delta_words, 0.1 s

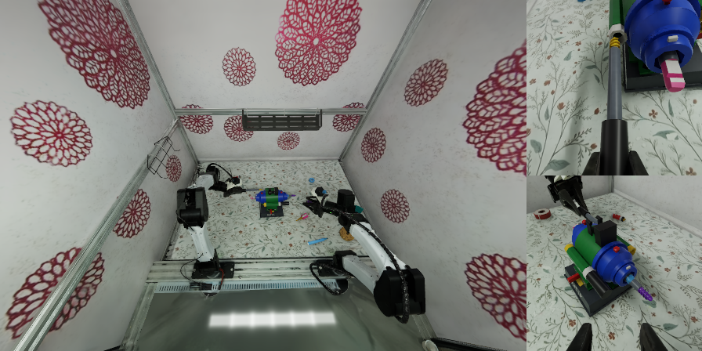R 225 688 409, -78 36 52, 55 0 83, 35. L -143 767 533, 81 56 15, 5 19 -98, 20. Camera 878, 0 76 65, 100 0 0

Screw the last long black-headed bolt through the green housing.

R right 0 open 1 L right 13 down 2 near 3 tipnear 1 ccw 1 tipright 1 close 20
